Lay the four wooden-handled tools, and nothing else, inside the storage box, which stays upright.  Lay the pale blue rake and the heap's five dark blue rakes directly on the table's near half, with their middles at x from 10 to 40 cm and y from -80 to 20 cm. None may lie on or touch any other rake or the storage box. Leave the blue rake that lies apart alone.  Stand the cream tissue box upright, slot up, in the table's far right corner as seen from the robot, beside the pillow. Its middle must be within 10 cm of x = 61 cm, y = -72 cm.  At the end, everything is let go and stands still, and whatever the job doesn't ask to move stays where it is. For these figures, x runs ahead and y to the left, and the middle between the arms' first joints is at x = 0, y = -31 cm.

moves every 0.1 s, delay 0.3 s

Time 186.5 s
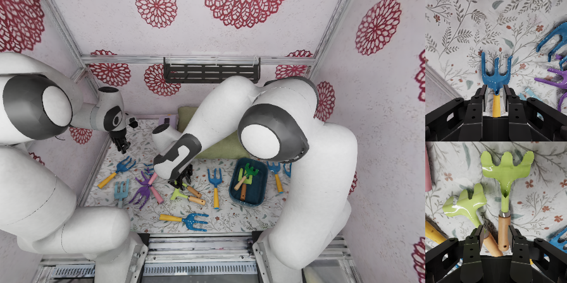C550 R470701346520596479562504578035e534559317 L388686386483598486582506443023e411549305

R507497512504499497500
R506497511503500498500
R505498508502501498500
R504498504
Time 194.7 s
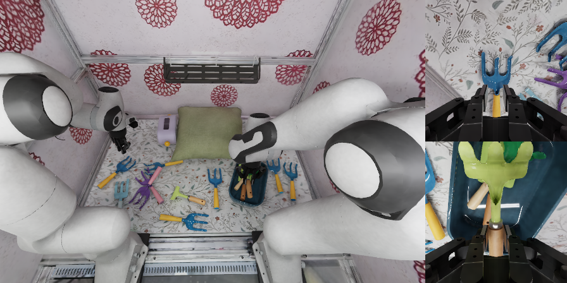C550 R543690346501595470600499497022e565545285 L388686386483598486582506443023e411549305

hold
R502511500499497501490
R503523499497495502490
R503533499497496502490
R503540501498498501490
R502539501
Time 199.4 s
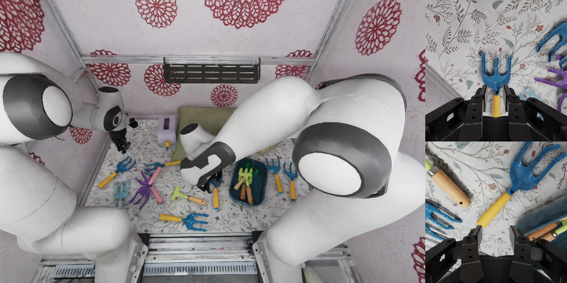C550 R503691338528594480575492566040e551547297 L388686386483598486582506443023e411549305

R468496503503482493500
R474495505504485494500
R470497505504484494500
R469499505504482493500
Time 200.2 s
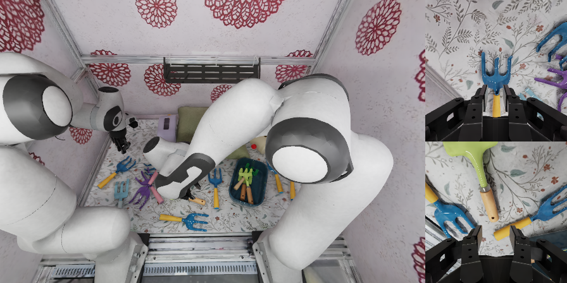C550 R482692333538592493546488588040e540552304 L388686386483598486582506443023e411549305

R487507511504492496500
R489503511504493496500
R493501513505496497500
R497500514505497497500
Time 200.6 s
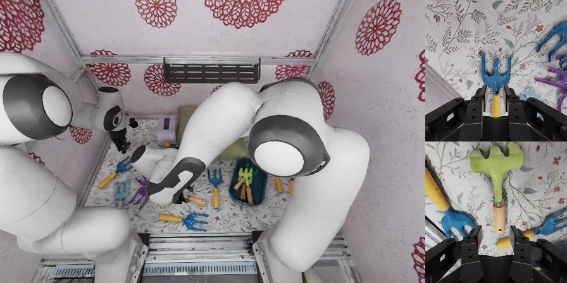C550 R475696331541591497534488593040e534556309 L388686386483598486582506443023e411549305

R500500515506498498500
R502500515506499498500
R501500515506500498500
R500499515506500499500
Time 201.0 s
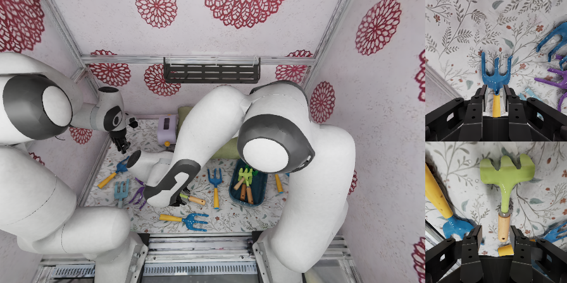C550 R472699330542591498530488595040e530559312 L388686386483598486582506443023e411549305

R499497515506500499500
R499495515506500499500
R500494515507500499500
R500493516507500499500
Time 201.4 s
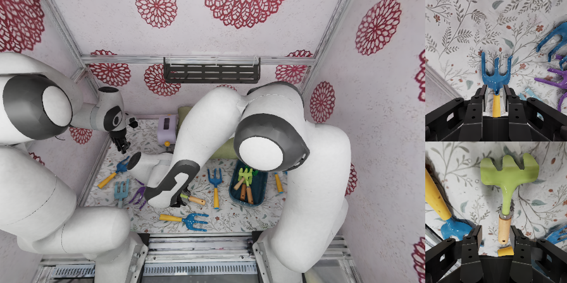C550 R473701330543590498529488595040e529560313 L388686386483598486582506443023e411549305

R500493516507500499500
R500493513505500500500
R502494509503500499500
R503495505
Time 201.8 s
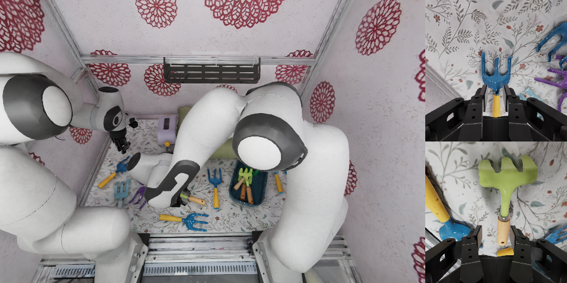C550 R473702331543590500529486595040e529561313 L388686386483598486582506443023e411549305

R504496503
R503497501
R502498501
R502498500
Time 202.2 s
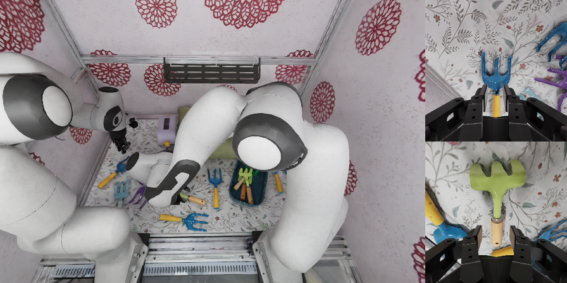C550 R472701333544590503528483594040e529561313 L388686386483598486582506443023e411549305

R502498500
R501498499
R501498499
R501498499
R501499498
R501500498
R502500498
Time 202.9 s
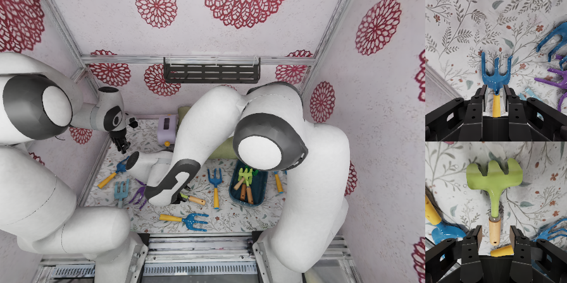C550 R472700334544590503529483594040e529560313 L388686386483598486582506443023e411549305

R502501498
hold
hold
hold
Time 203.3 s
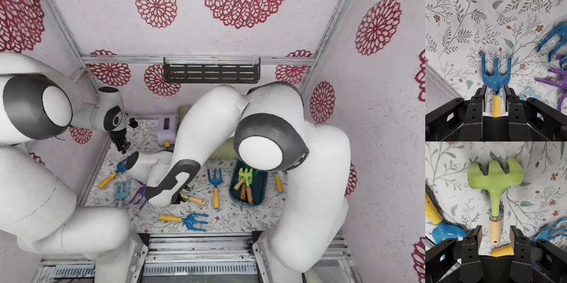C550 R473700334544590503528483594040e529560313 L388686386483598486582506443023e411549305

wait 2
R502509501500501501500
R506518501
R509524501
R510528502
R508529501
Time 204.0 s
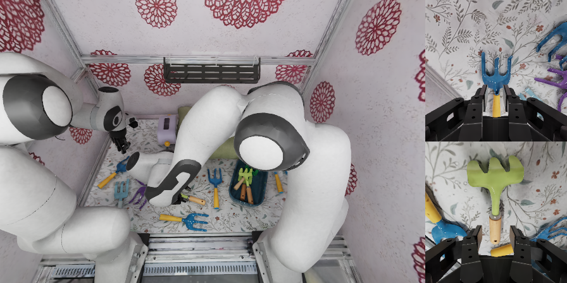C550 R473701334544590503528483594040e529560313 L388686386483598486582506443023e411549305

R506528501
R502523501
R499517501
R497513502
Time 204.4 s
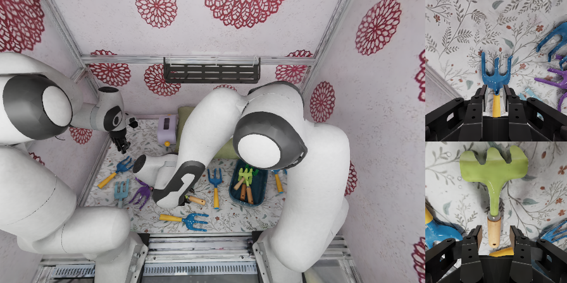C550 R477705334544590503528483594040e529561314 L388686386483598486582506443023e411549305

R496510502
R496510503
R496510503
R496509502500502500460
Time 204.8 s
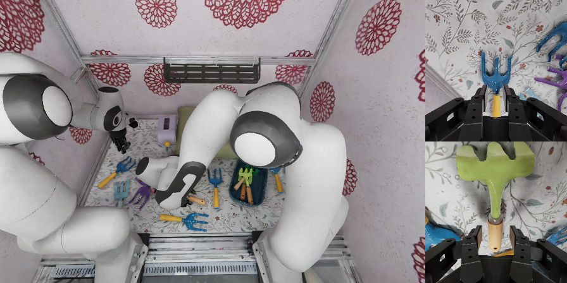C550 R478708333544590503528483595040e528562316 L388686386483598486582506443023e411549305

R496508501500502500460
R496505501500501500463
R496502501500500500478
R496499500500500500479
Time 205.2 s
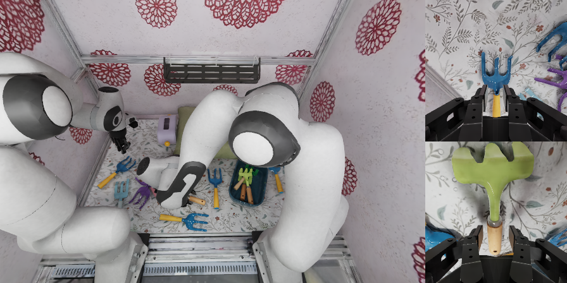C550 R478709334543590503529483594030e528562316 L388686386483598486582506443023e411549305

R496499500500500500479
R496499500500500500479
R496499500
R496499500
R497499500
R498499499
R499487499
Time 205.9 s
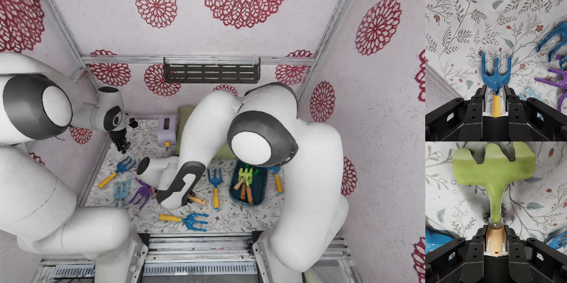C550 R478710334543590502530483594021e528563317 L388686386483598486582506443023e411549305

R500476498
R501455498
R503436498
R518427501500506500490
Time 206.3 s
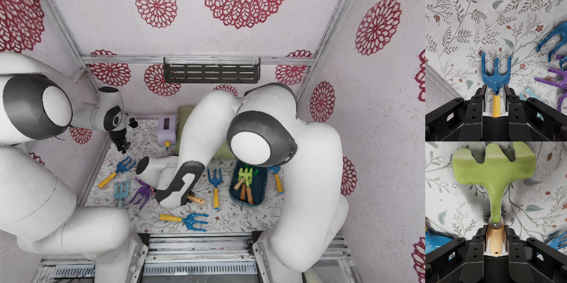C550 R477709334543590503530483594021e528563317 L388686386483598486582506443023e411549305

R534425505501512502490
R550443507502517502490
R561462507502519503490
R557479502501516502490
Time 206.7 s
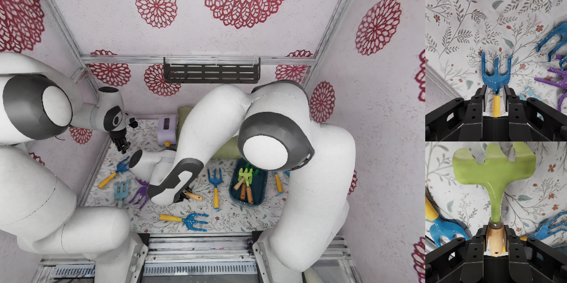C550 R475697335544590502534482592021e532558311 L388686386483598486582506443023e411549305

R557489500501517503490
R554495501501519504490
R546496500501517504490
R548495502502519504490
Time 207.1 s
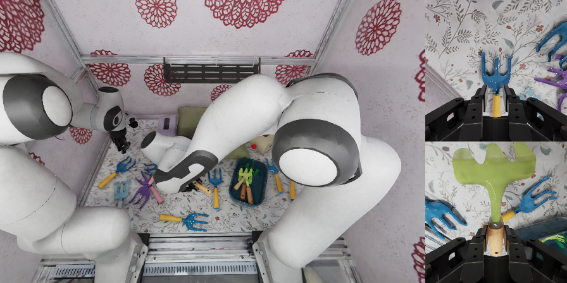C550 R488685339543590497550480584021e543550302 L388686386483598486582506443023e411549305

R549494502503521504490
R544494501503519504490
R547494502503520505490
R549494501503521505490
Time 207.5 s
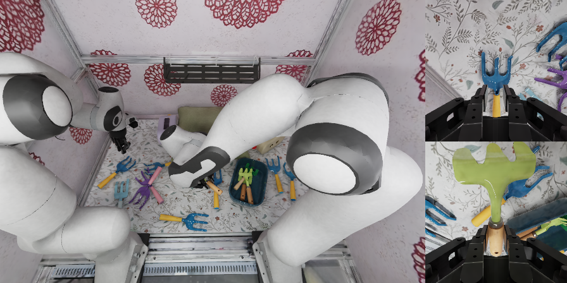C550 R500686341540591490564480575021e549548297 L388686386483598486582506443023e411549305

R543494500503518505490
R545495501503519505490
R547495500503521505490
R541495499503519504490
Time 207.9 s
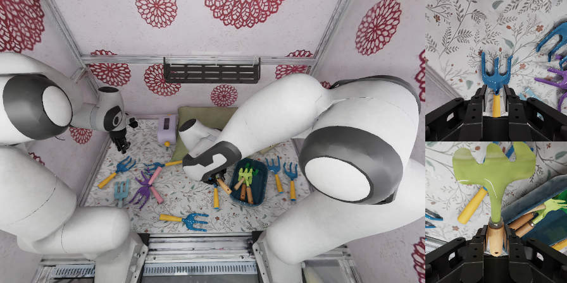C550 R512685344536592484577480561021e554546293 L388686386483598486582506443023e411549305

R544495500503520504490
R545496500503522505490
R538496499503519505490
R541497499503520505490
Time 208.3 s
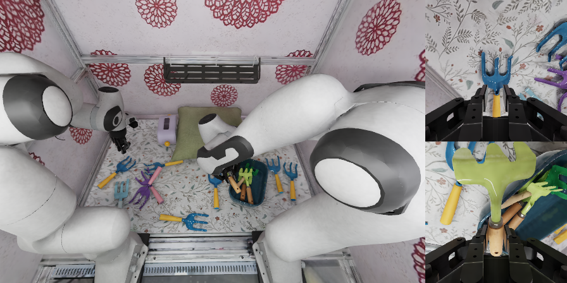C550 R524685347531593480587481546021e558545290 L388686386483598486582506443023e411549305

R540497499503520505490
R536497498502519505490
R533497498502517505490
R528498497502515505490
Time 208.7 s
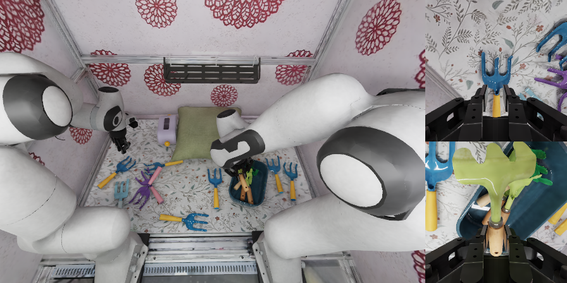C550 R536685349526594476594482528021e562545287 L388686386483598486582506443023e411549305

R522498496503513505490
R518499495503511504490
R514498494503510504490
R510498493502508504490
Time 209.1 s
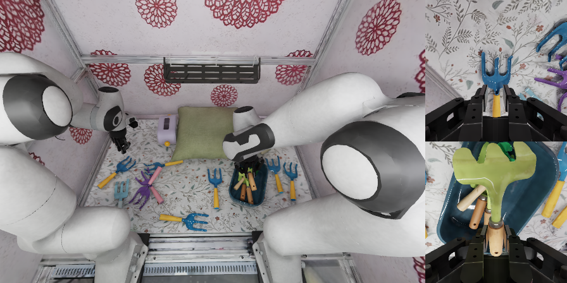C550 R546685351520594472598483513021e564545286 L388686386483598486582506443023e411549305

R509499493502507504490
R508500493502506503490
R508501493502506503490
R508502494502506503490
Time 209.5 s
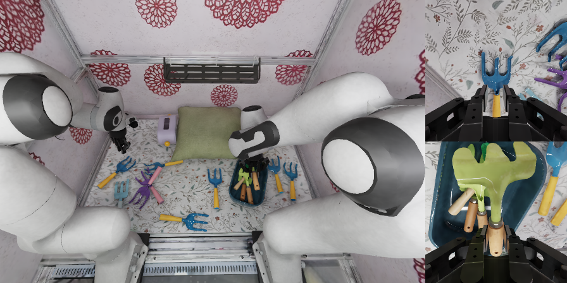C550 R551686352517594472599484506021e565545286 L388686386483598486582506443023e411549305

R507502494502505503490
R505501493502504503490
R503501493502503503490
R501500493502503503490
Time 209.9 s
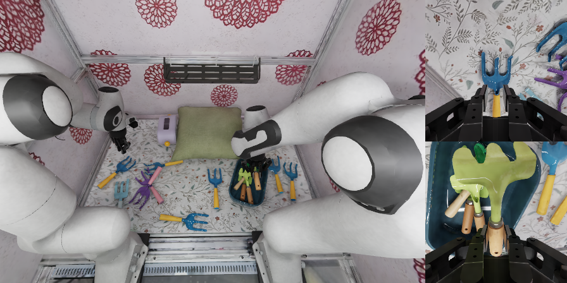C550 R553686353515595471599484502021e565545286 L388686386483598486582506443023e411549305

R501500493502503503490
R501499493501503503490
R501499493501502502490
R501497495
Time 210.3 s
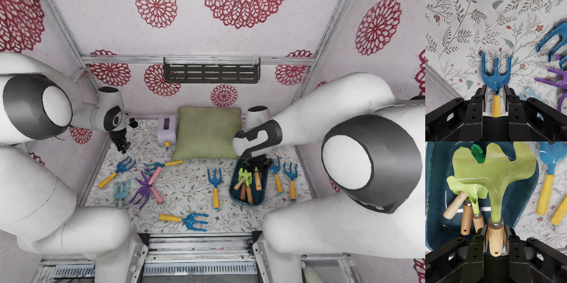C550 R553687353515595472599485500021e565545286 L388686386483598486582506443023e411549305

R500497497
R500497499
hold
hold
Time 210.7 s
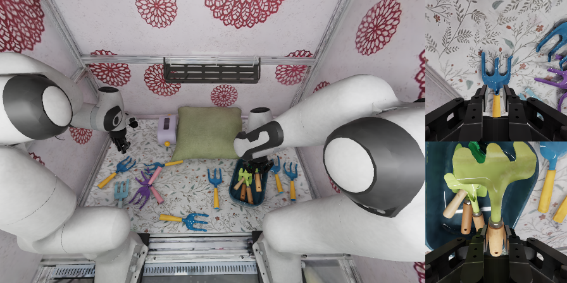C550 R554687351513595472599486497021e565545285 L388686386483598486582506443023e411549305

hold
hold
hold
hold
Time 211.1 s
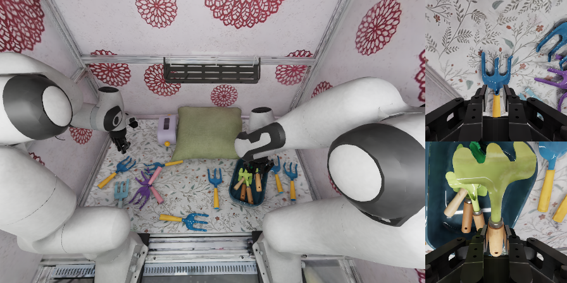C550 R554686351512596473599487498021e566545282 L388686386483598486582506443023e411549305

hold
hold
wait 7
R499500502
R499499502
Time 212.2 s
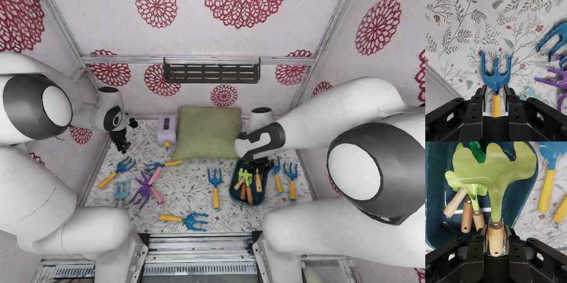C550 R554686350512595472599487498021e566545283 L388686386483598486582506443023e411549305

R499499502
hold
hold
hold
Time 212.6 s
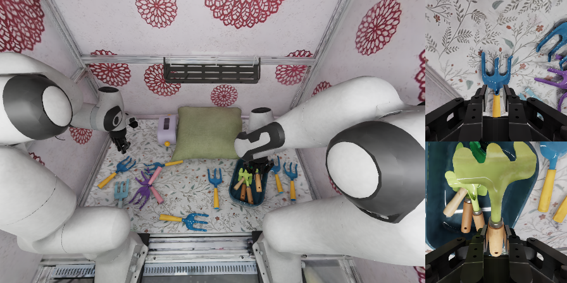C550 R554686351512595472599487498021e566545283 L388686386483598486582506443023e411549305

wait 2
R500510500
R501521500
R501533501
R501543501
R502542500
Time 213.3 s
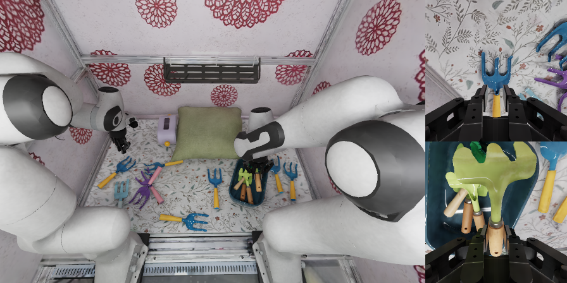C550 R554687351512595472599487498021e565545285 L388686386483598486582506443023e411549305

R502538499
R503529500
R503521502
R503512504502499498490
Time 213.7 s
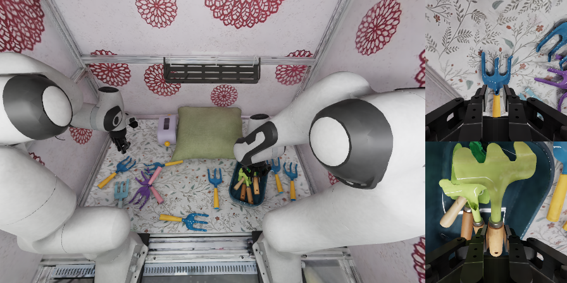C550 R553697351511595471599488498021e564546295 L388686386483598486582506443023e411549305

R503505505503499498490
R503501504503499498490
R503500504503499498490
R503500503503499498490
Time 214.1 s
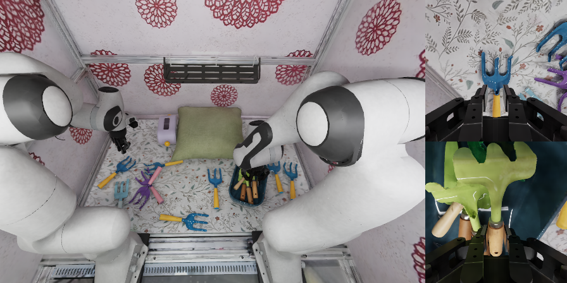C550 R553704350510595470599489498021e562547304 L388686386483598486582506443023e411549305

R503500503503499498490
R503500502502500498514
R502500500501500499511
R502500500501500499511
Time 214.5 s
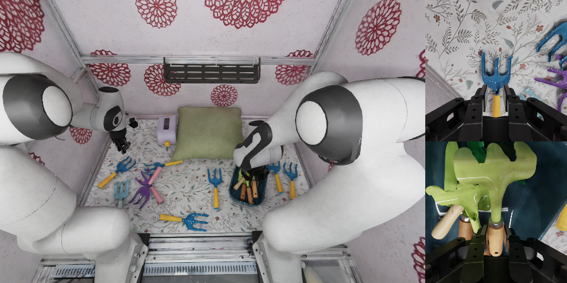C550 R553704351511595471599488498021e562548305 L388686386483598486582506443023e411549305

R501500499
R501500498
R501500497
R501500498
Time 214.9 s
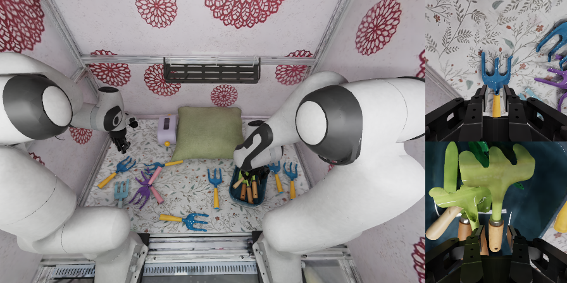C550 R554704352512595472599487498033e562548305 L388686386483598486582506443023e411549305

hold
hold
hold
hold
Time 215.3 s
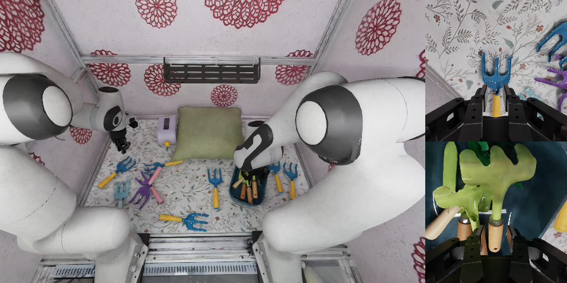C550 R554704351512595472599487498032e562548305 L388686386483598486582506443023e411549305

R499488502
R498477505
R497461507
R496447509
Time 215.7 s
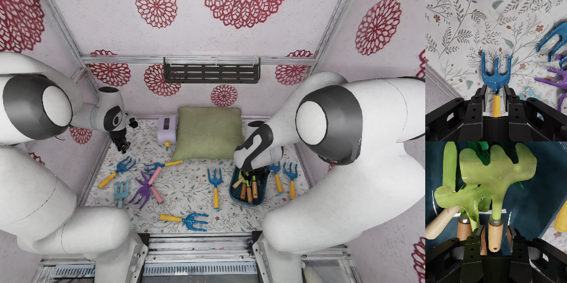C550 R554704351512595472599487498032e562547304 L388686386483598486582506443023e411549305

R494439508
R492437506
R491447501500499503500
R489458498499499504500
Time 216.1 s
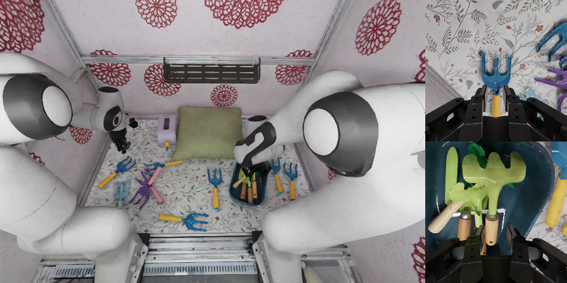C550 R555696353514595472599485498032e563546297 L388686386483598486582506443023e411549305

R488474496498499504500
R488486495498499504500
R488493496497499504500
R488496496497499504500
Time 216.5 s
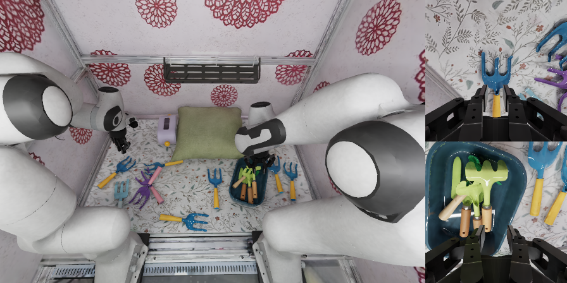C550 R556682355515596475599484497032e566545283 L388686386483598486582506443023e411549305

R488497495497499504500
R488497496497499504500
R490496497497499503500
R494496499
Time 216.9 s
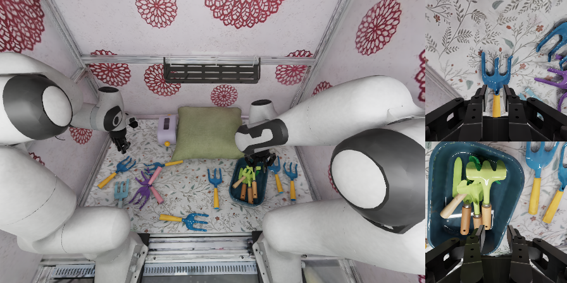C550 R555680355515596475599484497032e566545280 L388686386483598486582506443023e411549305

R497497501
R499499501
R500500501
hold
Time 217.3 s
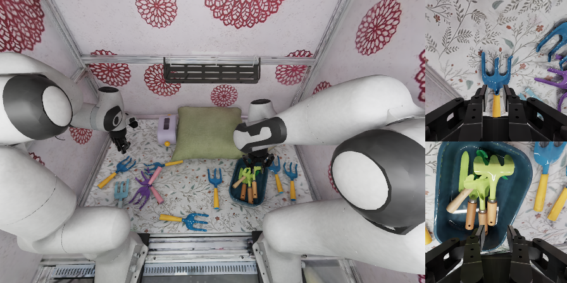C550 R553679354512595472599487498032e566545280 L388686386483598486582506443023e411549305

hold
hold
hold
hold
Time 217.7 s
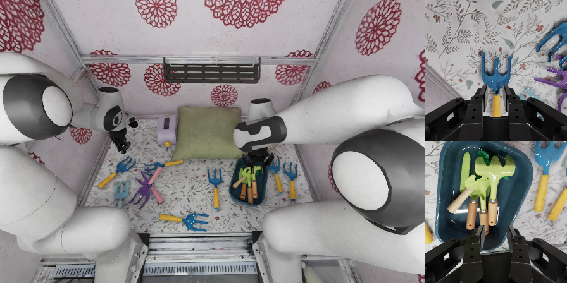C550 R552679354512595472599487498032e566545280 L388686386483598486582506443023e411549305

hold
hold
hold
hold
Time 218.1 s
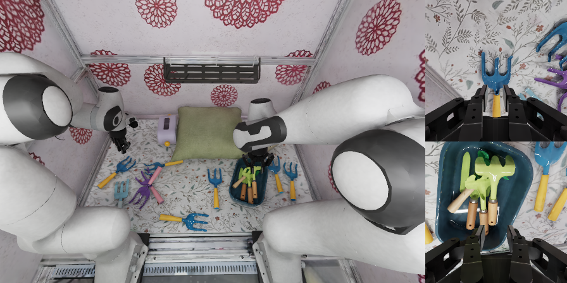C550 R552679354512595472599487498032e566545280 L388686386483598486582506443023e411549305

hold
hold
hold
hold
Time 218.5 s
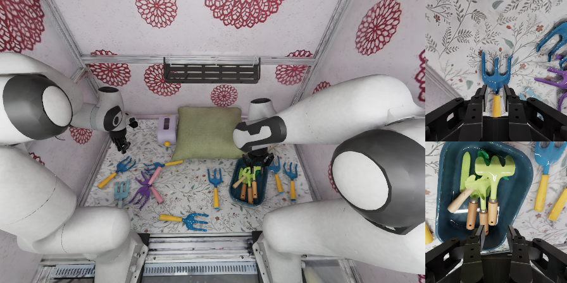C550 R552679354512595472599487498032e566545280 L388686386483598486582506443023e411549305

done
